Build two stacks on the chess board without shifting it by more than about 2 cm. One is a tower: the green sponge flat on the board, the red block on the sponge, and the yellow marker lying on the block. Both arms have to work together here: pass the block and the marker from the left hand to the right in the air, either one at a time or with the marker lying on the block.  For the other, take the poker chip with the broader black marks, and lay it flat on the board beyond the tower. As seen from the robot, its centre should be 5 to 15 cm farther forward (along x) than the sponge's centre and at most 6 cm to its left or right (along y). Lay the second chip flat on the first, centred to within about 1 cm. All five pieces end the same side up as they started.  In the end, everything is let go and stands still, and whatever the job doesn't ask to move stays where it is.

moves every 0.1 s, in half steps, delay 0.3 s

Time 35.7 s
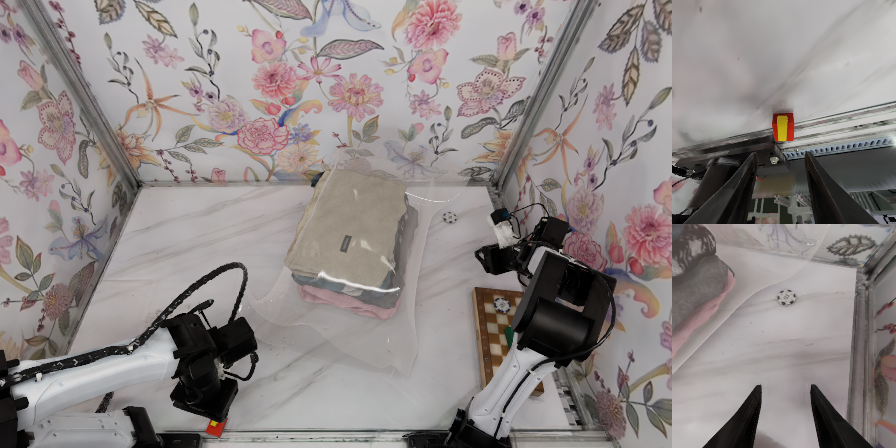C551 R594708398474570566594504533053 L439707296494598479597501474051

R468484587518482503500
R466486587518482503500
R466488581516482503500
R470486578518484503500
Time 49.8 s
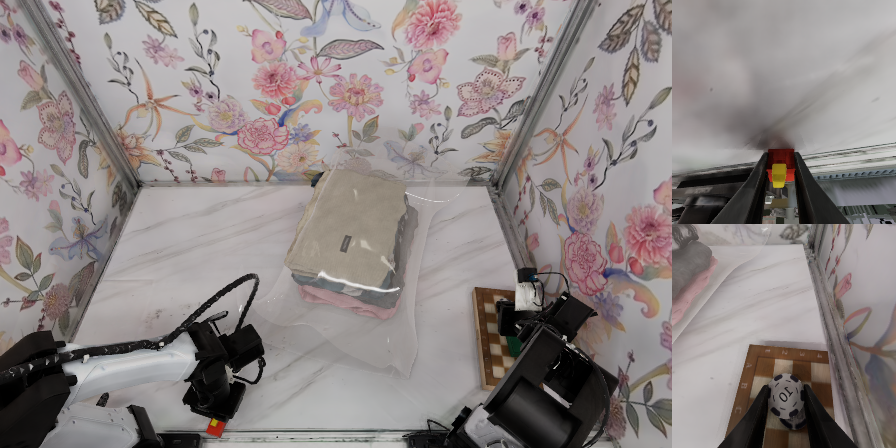C551 R598708359500564577600501499039 L440719298494598479597501476027

R489500461494496504490
R483510467492496507490
R484514469492494507490
R482516471492494507490
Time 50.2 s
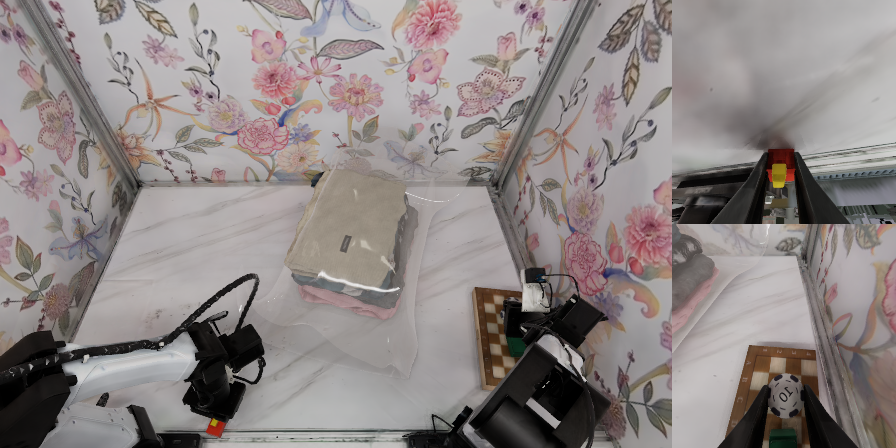C551 R600702356503562579600499497039 L440719298494598479597501476027

R484516469492496507490
R482516471494496506490
R482516471494496506490
R482520473492496507490
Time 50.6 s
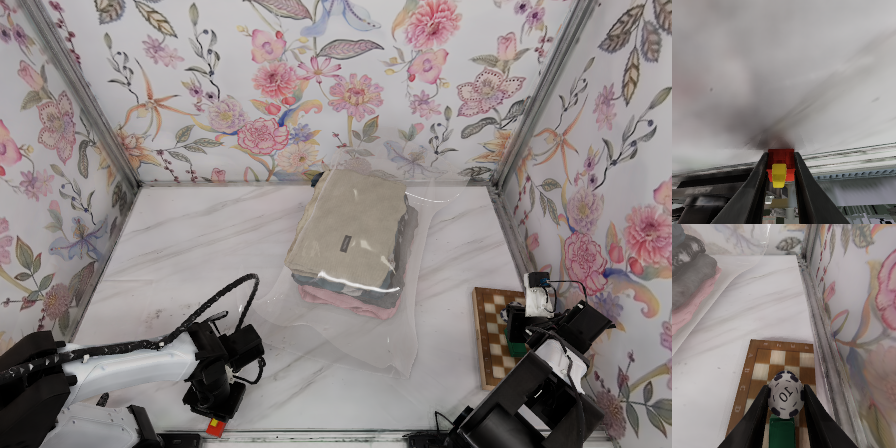C551 R600701352503562578600499497039 L440719298494598479597501476027

R478524478492496507490
R479526484492496507490
R479524486492496507490
R481526485493496509490
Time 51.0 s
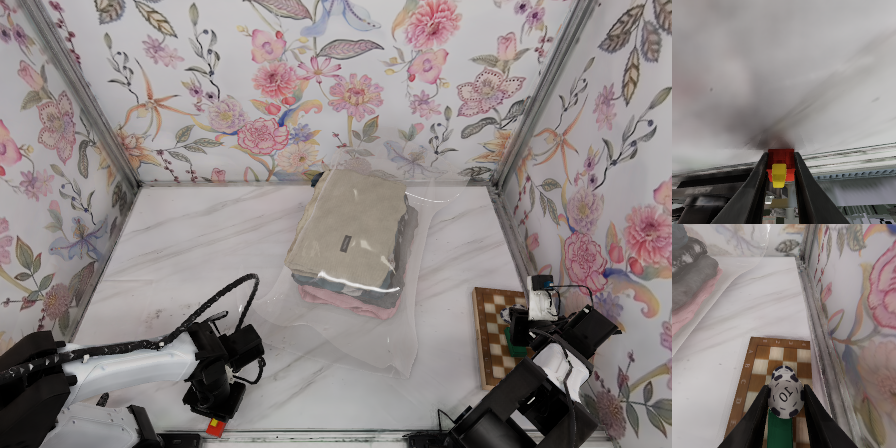C551 R601700350503561579600498497039 L440719298494598479597501476027

R481526485493496509490
R483524487494498506490
R487518491494498504490
R494510494
